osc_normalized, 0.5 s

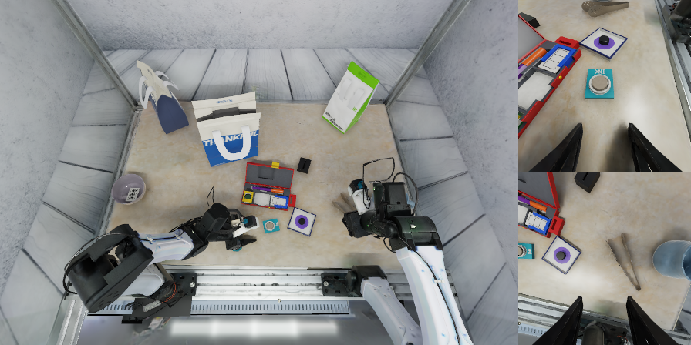R 177 -288 145, 33 8 -94, 25 -97 1, 56. L 164 30 16, 12 -77 -62, -98 -19 5, 57. Camera 0 0 850, 43 0 -90, 0 -100 0

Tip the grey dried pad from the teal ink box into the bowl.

[0.000, 0.000, 0.000, 0.000, 0.000, 0.000, -0.24, 0.004, -0.001, 0.004, 0.003, -0.002, 0.002, -0.25]
